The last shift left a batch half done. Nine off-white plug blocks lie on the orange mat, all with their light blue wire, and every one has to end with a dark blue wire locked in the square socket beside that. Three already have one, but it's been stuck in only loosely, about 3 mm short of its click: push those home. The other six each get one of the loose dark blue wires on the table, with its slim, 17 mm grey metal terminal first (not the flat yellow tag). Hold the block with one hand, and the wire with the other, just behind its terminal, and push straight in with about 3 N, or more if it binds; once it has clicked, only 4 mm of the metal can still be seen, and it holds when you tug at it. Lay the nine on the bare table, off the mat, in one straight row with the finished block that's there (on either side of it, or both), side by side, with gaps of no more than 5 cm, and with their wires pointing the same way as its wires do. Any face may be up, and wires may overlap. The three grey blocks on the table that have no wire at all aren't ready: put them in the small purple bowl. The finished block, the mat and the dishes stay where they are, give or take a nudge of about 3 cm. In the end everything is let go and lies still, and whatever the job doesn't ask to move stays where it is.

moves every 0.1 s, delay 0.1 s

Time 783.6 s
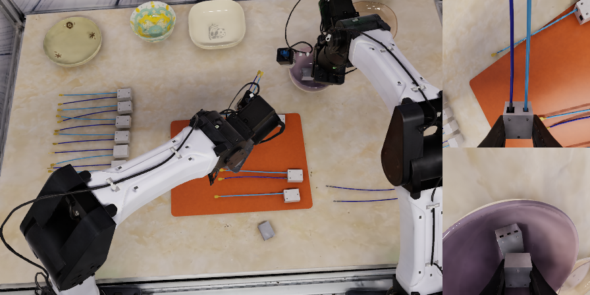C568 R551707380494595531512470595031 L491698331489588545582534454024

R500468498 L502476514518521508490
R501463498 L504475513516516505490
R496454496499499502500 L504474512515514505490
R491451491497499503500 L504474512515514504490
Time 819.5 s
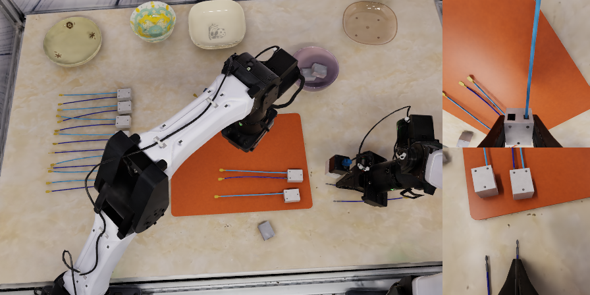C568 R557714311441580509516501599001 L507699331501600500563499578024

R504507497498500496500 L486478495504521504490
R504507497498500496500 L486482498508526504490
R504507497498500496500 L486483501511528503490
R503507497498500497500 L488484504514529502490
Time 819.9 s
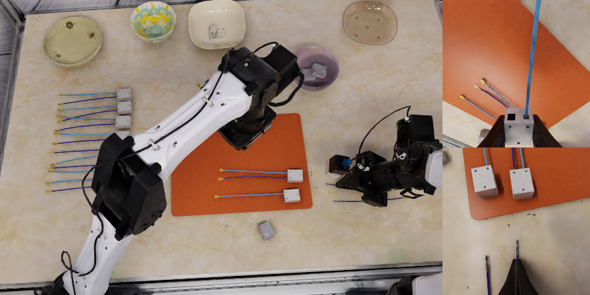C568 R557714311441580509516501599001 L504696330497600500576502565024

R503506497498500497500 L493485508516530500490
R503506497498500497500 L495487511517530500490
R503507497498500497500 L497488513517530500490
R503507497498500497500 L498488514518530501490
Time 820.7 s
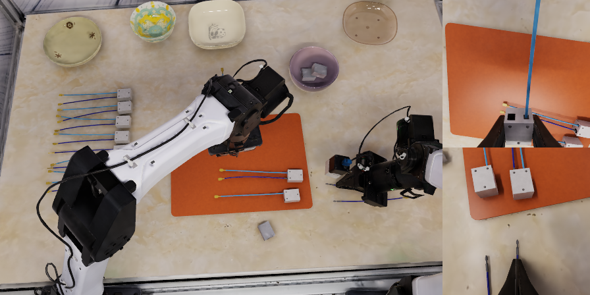C568 R557714311441580509516501599001 L496696329493598519599504517024

R503498497498500497500 L497486514518529505490
R503495498498500497500 L497486514518528506490
R503493498498500497500 L497485514518528507490
R503489498498500497500 L498484515519528507490
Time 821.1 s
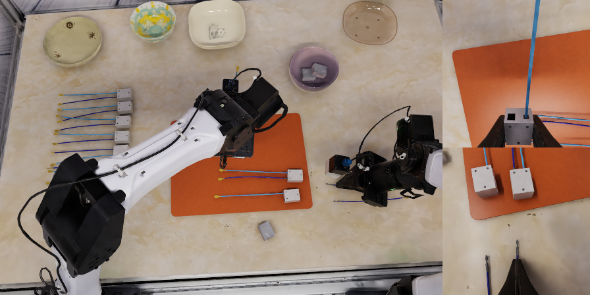C568 R557714311441580509516501599001 L493697330491595530599512491024

R503486498499500497500 L497485514519527508490
R502481499 L497484514519527509490
R501476500 L498484515518526509490
R500471503 L499483515518526510490
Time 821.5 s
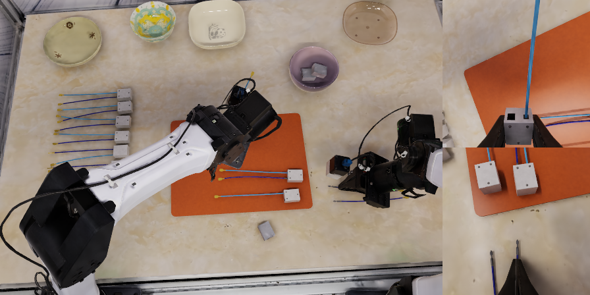C568 R558713309443582507516503599001 L490698330490591541591525467024

R499469503 L498483515518525510490
R487470509499498500500 L498483514518523510490
R475471516497496501500 L499482513517521509490
R469474519496496501500 L501481513516518507490
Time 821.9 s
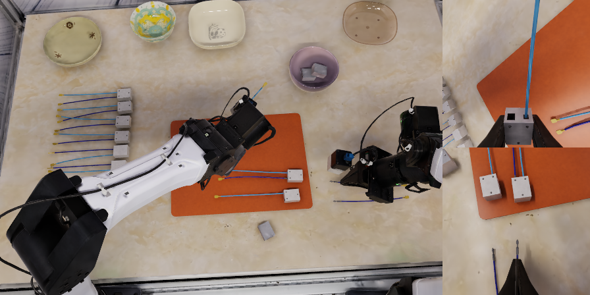C568 R556707312444583506514502599001 L487699331489586551577540450024

R468478520494497501500 L501482513516517507490
R468479518492498501500 L500482512515517508490
R469479518492499501500 L500483511515516507490
R468478518492499502500 L501482511515515508490
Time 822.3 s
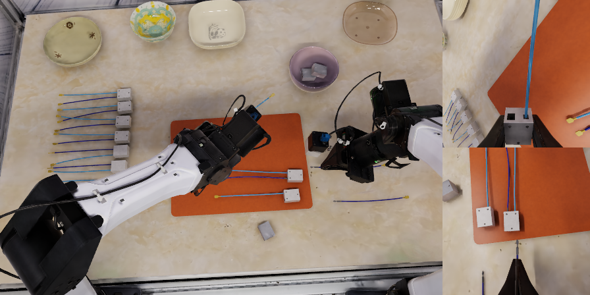C568 R545702319444583499507505600001 L486699333489581558562551441024

R468478517492499502500 L500482511515515508490
R469478516492498502500 L501481511515514507490
R467477516492498502500 L500481511515514508490
R466476516492498502500 L500481511515514508490
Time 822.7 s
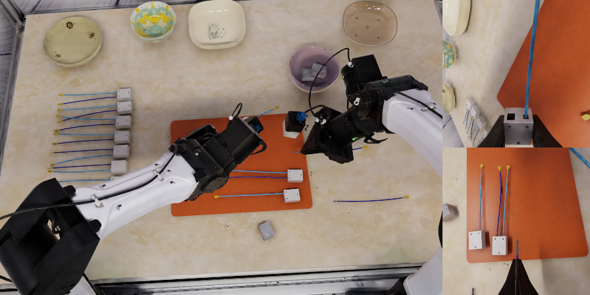C568 R535698326444583493502510599001 L484699333488576564546561436024

R467477514492498503500 L501481510515514508490
R466476513491497503500 L500481510515514509490
R465475513490497503500 L500480510515514509490
R466475512490497504500 L501480510515512508490
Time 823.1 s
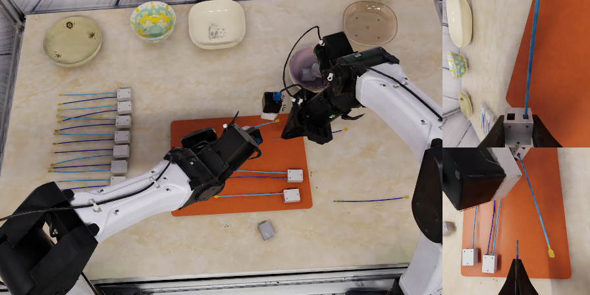C568 R525694334445583487498514599001 L482700334488570570527570434024

R465475510490497504500 L500480510515512508490
R466475507489497504500 L500480510515512509490
R467475507489497504500 L500480509515512509490
R478480499490498503500 L502478509513508504490
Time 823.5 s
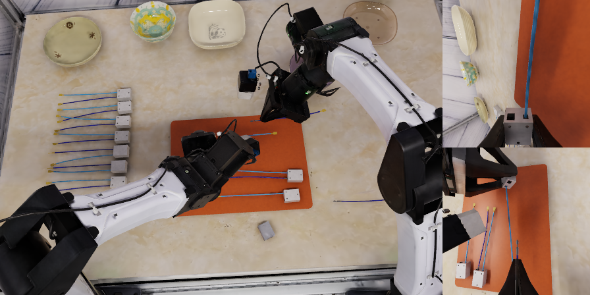C568 R514689342445581481493518598001 L480700334488565575509576436024

R483491488491500502500 L507478508511505500490
R486498482492501502500 L510478508510502496490
R484502485494501502500 L511479507509501495490
R482499490497501503500 L510480507508500494490
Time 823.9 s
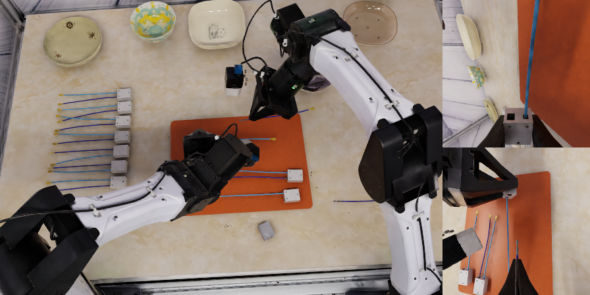C568 R509690341446580475492525596001 L481699335489562578500578438024

R483495495499501504500 L510481507507500494490
R485495496500502504500 L510481507507500494490
R487494497500502504500 L511482507507500494490
R489492497500501504500 L509483507507500495490
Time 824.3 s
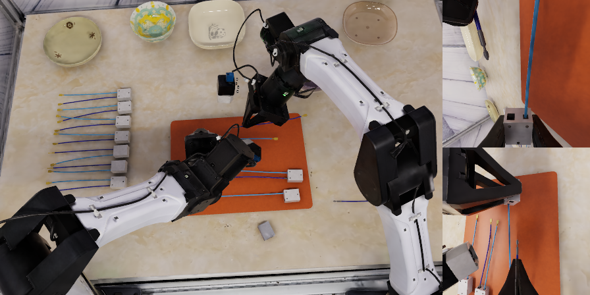C568 R506694339447580473492526596001 L482699335489561579500579439024

R488486499500501505500 L511484507507499495490
R487485499500501505500 L513484507507499495490
R486485498500501505500 L514485507506499495490
R487485499500501504500 L510488506505499495490
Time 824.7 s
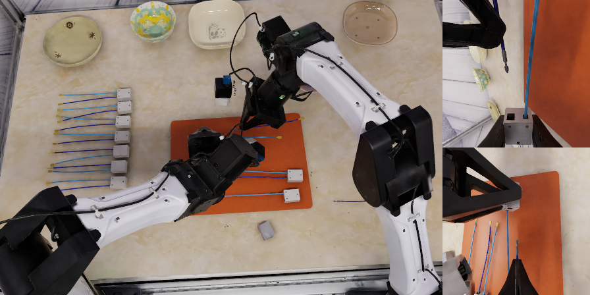C568 R504695338447580473492527596001 L484697335490560580500580440024

R489485499500501504500 L506490506505498495490
R492485500500501504500 L504490505505498496490
R493486500500501504500 L504490505505498496490
R493486500500501504500 L504489505505499495490
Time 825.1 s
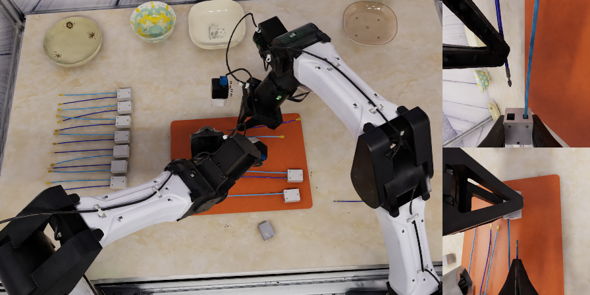C568 R503694338447580474492527596001 L485697336490560580500580440024

R493486500500501504500 L505489506505499495490
R494488500500500504500 L505489506505499495490
R496490499 L505490505504499496490
R498494498 L503492503503499496490
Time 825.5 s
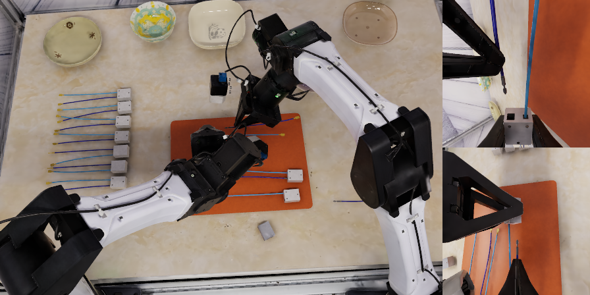C568 R501692339444579474492526596001 L485696336490558581501581442024

R500497498 L502494502502500497490
R501499498 L502496501
L501497500
L499498499
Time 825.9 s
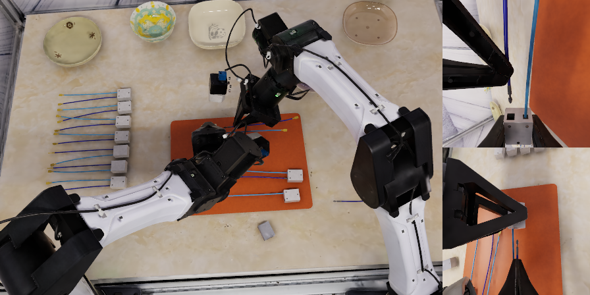C568 R501691338443578473492527596001 L486695337491556582504582444024

L499499499
hold
hold
hold
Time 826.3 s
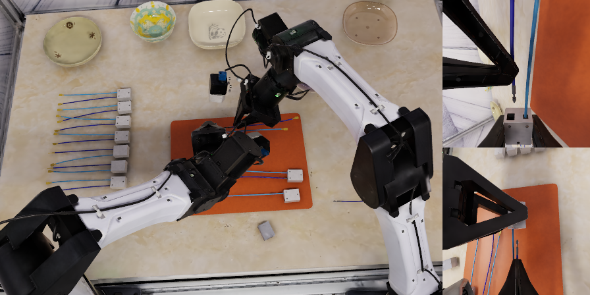C568 R501691338443578473492527596001 L486694337492556582504583444024

L499502499
L499502499
L499502499
L499502499
L501504499
L504505499
L506507499
L508508499
L507507500
L505507501
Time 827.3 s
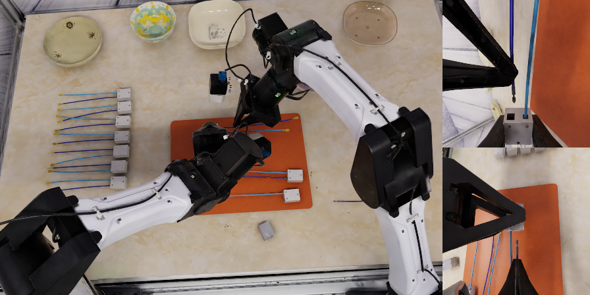C568 R501691338443578473492527596001 L487694337493556582504583444024

L504506502
L504506502
L504506502
L504506502
L503505502
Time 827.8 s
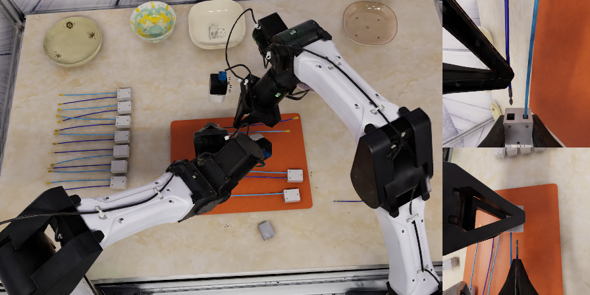C568 R501691338443578473492527596001 L487695337492556582503583444024

L502502501
hold
hold
hold
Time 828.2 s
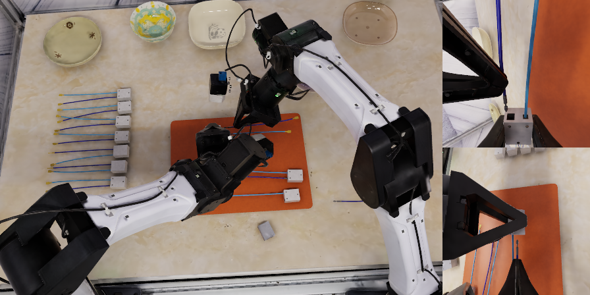C568 R501691338443578473492527596001 L488696337492557582504582443024

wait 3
L501500501
L503500501
L506499501
L507500500
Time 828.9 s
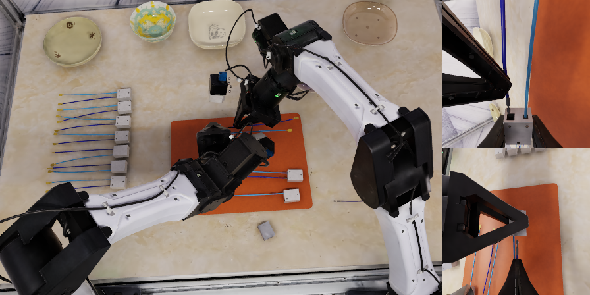C568 R501691338444578473492527596001 L489696337492556582504583444024

L504500499
L500502498
L498502499
L498502499
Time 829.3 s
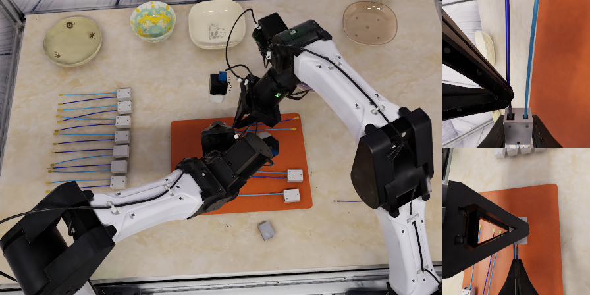C568 R501691338443578473492527596001 L491695338493556583504583444024

L498502499
L498502499
L498501499
hold
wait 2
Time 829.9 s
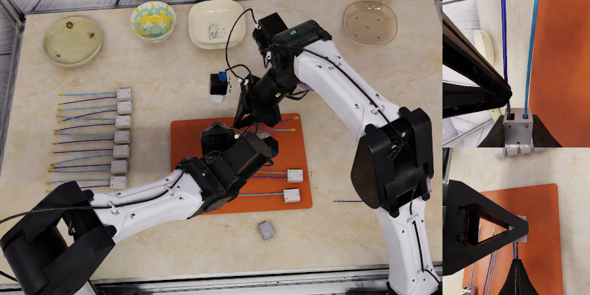C568 R501691338444578473492527596001 L490696338492556582504583444024

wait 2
R497499500
R494499500
R491499500
R488499500
R487497501501500502500 L504499500500501498490
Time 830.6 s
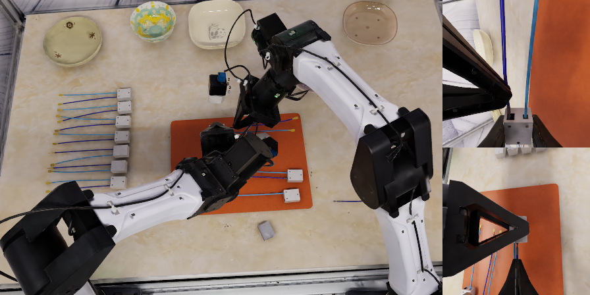C568 R501691338444579473491527596001 L490696337491556582503583444024

R485496501500500503500 L509498500500502496490
R483495500500500505500 L514497500500503495490
R480493500500499506500 L518496499500504493490
R482494499500499506500 L517497499500504494490
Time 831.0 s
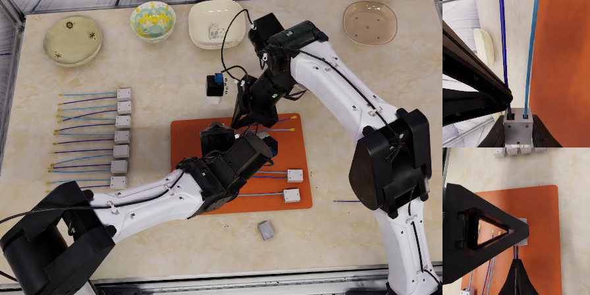C568 R500691338445579474491525596001 L490696337491556582503583444024

R483494499499499506500 L517497499500504494490
R483495498499499506500 L517497499500504494490
R483495498499499506500 L517497499500504494490
R483495498499499506500 L517497499500504494490
R483495498499499506500 L517497499500505494490
R486496499499500505500 L512498499500504496490
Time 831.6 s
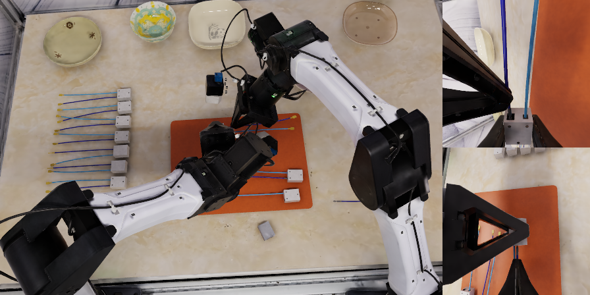C568 R500691338445579474492525596001 L490695338490556582504583444024

R490498499499500504500 L509500499500503497490
R493500499499500503500 L505501499499502499490
R496501499499500502500 L502502499499501500490
R500502500498500500500 L498503499499500502490
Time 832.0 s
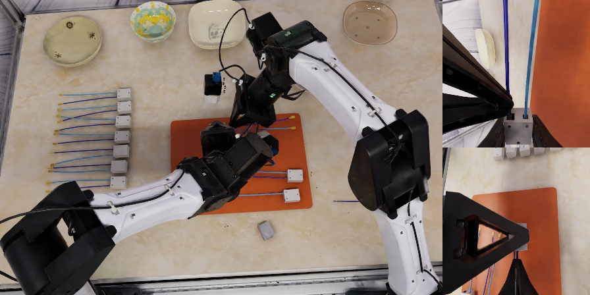C568 R499691338444579475492525596001 L490695338491555583505583445024

R502503500 L495504499
R502503500498500499500 L494504499499499503490
R502505499 L494505498498500503490
R502505499 L494506498498500503490
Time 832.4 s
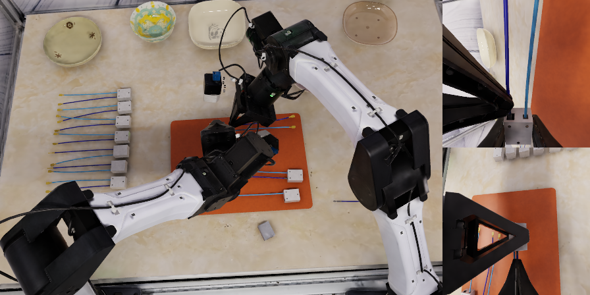C568 R499690338444579475492525597001 L490694338491555583505584445024

R502506499 L494506498498500503490
R502506499 L494506498498500503490
R502506499 L494506498498500503490
R502506499 L494507498498500503490
R502505500 L494506498498500503490
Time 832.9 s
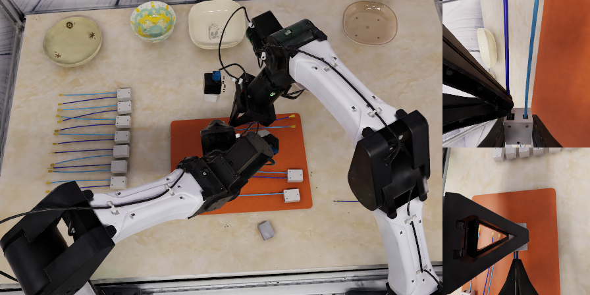C568 R499690338444579475492525597001 L490694338491555583505584445024

R502505500 L494506498498500503490
R502504500 L495505499
R502503501 L495504499
R502502501 L495503500
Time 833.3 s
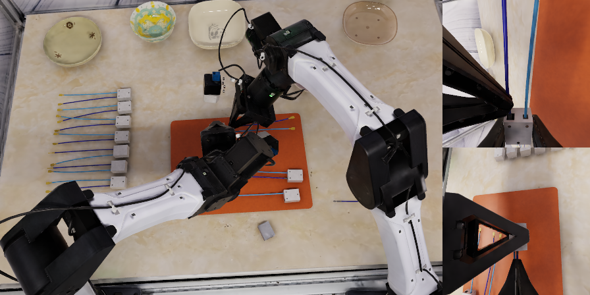C568 R499691338444579473492527596001 L490695338491556582504583444024

R502502501 L496503499
R502501501 L496503499
R502501501 L497502499
R503501501 L497502499
R503501501 L498502499
R503500501 L498502499
R503501501 L498502499
R503501501 L498502499
R502501501 L498502499
R502500501 L498502499
R502500501 L498502499
R502500501 L498502499
L498502499
L498501499
R499500500501500500514 L500501499500500500490
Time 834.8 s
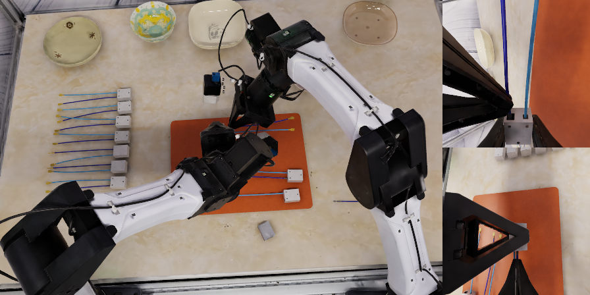C568 R498691338444579473492527596001 L490696337491556582503583444024

R498499500501500501513 L503500499500501499490
R498499500501500501509 L503499500
R500498499 L506492504502500497490
R509486501 L507488506504499495490
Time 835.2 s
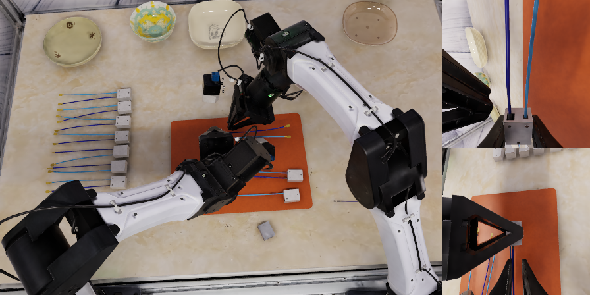C568 R498692338444579474492526596013 L489699336490559580500581441024

R518474504 L507487506504499495490
R520469504 L507487507505499495490
R531481498500502498500 L503487505503496491490
R540500486499503494500 L500487502502493486490
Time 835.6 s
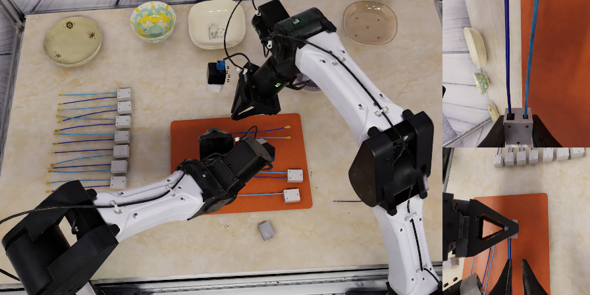C568 R501684342442578478491521597013 L488699336490559580500580440024

R545508478500504492500 L497487500500490482490
R545498485508504493500 L494487497499488481490
R544491492513504494500 L490486496498487480490
R544492494514505494500 L488486496498486480490
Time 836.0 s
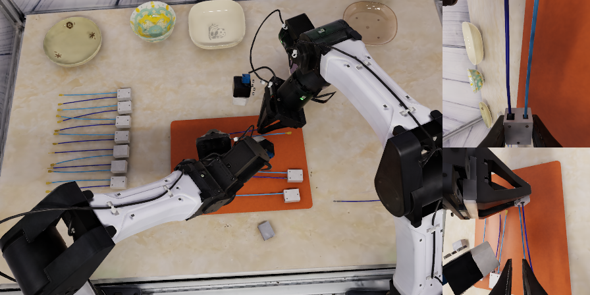C568 R515689335447582476497526597013 L488699334491562578513578439024

R544498494513505493500 L487488496498485480490
R545502493512505492500 L487489496497485480490
R544502493512504492500 L488489495497485480490
R545502493512504492500 L487489495497485481490
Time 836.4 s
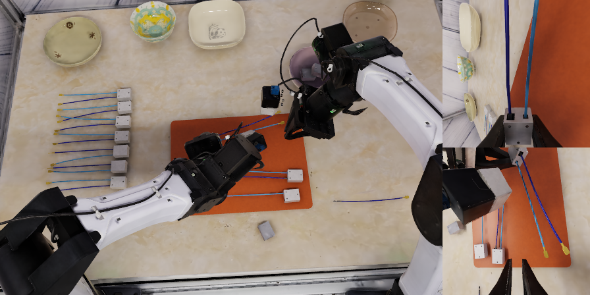C568 R529689331451586487504517599013 L484699332491566574532573439024

R546501492512504492500 L488489495497485481490
R546501492512505492500 L488490495497485481490
R532500496509503494500 L486490493497483480490
R517498500507501496500 L485490492496480478490
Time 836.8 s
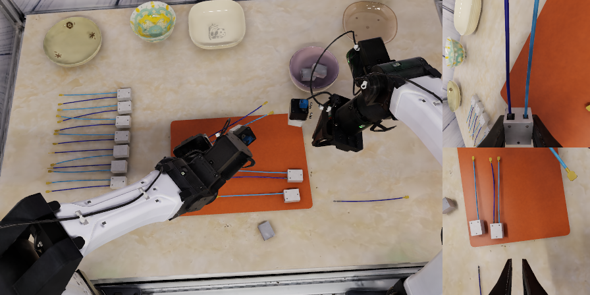C568 R543691328456590498510507599013 L480699330491571570550564441024

R506497502505500497500 L483490491495478477490
R503498500503500498500 L482490492495477477490
R503497498 L482491491494476478490
R502496498 L482492490494476478490
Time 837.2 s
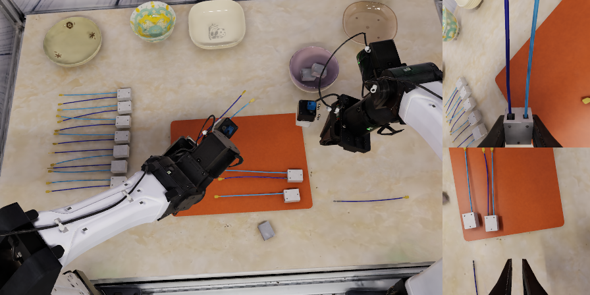C568 R545691329457590502511503599013 L476698327492576564571550450024

R502496497 L482493489494476478490
R501498498 L482493489494475479490
L482492489494475480490
L483493490494475480490
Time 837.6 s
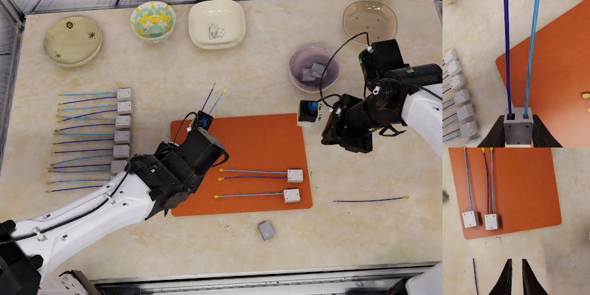C568 R546690328458591504511501599013 L470698324492582557588532466024

L482493489494474481490
L481494488494474482490
L482494488494474483490
L481494488494474483490
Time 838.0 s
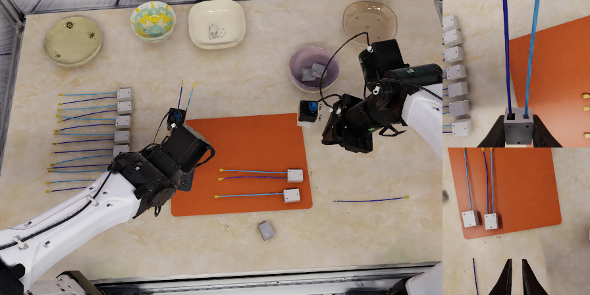C568 R546690328458591504511501599013 L465698320494586550598515487024

L481494488493473484490
L481494488493473484490
L482495488493473485490
L482495487493473486490
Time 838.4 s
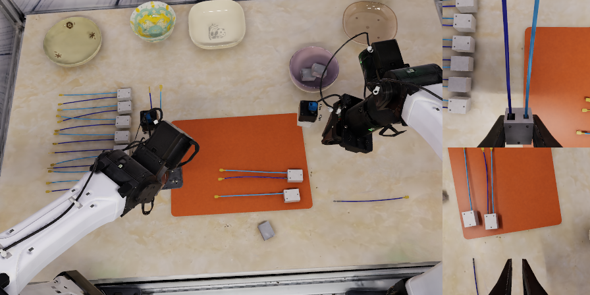C568 R546690328458591504511501599013 L460698317495591542599501511024

L482495487493472487490
L481495487493472488490
L481495486493472488490
L481495486493472489490
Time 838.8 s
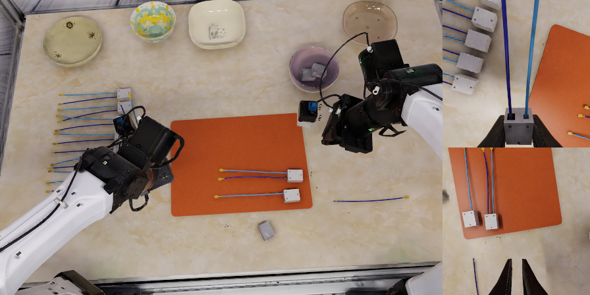C568 R546690328458591504511501599013 L455697314496594534592490537024

L481494486493472490490
L481495486492472490490
L481496485492471491490
L482494486493471491490
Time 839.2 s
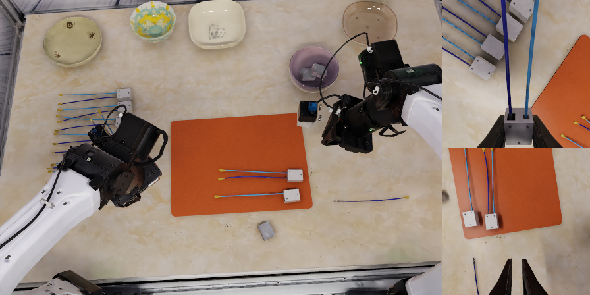C568 R546690328458591504511501599013 L450697310497597526578486562024

L483494486493472492490
L482494486493472493490
L482494486493471494490
L482493486493471494490
